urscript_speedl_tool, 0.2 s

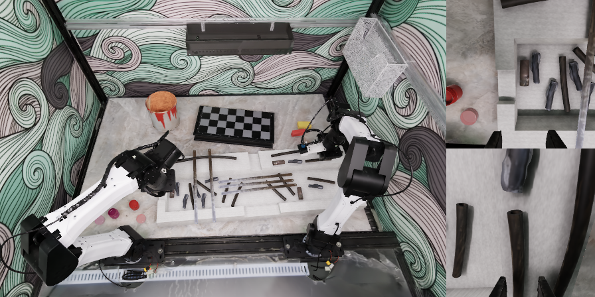R 395 834 519, -1 100 6, -11 -6 99, 24. L -191 762 356, -2 96 28, 100 0 8, 35. Camera 918, 1 83 55, 100 -1 0

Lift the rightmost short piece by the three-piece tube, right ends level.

speedl(in_tool([0.001, -0.005, 0.027, 0.09, 0.03, 0.01]), a=5) # right
rq_move(190) # right
speedl(in_tool([0.000, 0.000, 0.000, 0.00, 0.00, 0.00]), a=5) # left
rq_move(157) # left
